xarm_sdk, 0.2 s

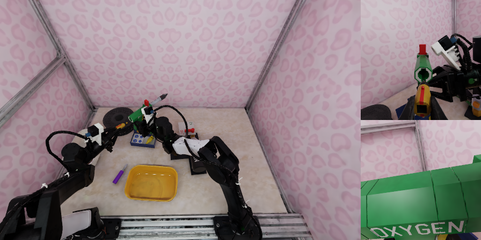R 434 156 219, 60 80 -5, 78 -60 -19, 45. L 337 229 268, 75 -64 15, -63 -77 -13, 20. Camera -105 -28 828, 66 -4 -75, -2 -100 3
right.set_servo_cartesian([433.7, 155.6, 218.9, -104.4, -78.8, -22.9])
right.set_gripper_position(409)
left.set_servo_cartesian([336.9, 228.7, 268.3, -41.7, -78.4, -178.3])
left.set_gripper_position(182)

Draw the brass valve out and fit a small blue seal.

right.set_servo_cartesian([433.9, 155.7, 210.6, -110.1, -78.3, -17.2])
right.set_gripper_position(0)
left.set_servo_cartesian([334.8, 229.5, 260.3, -38.3, -80.4, -181.6])
left.set_gripper_position(0)
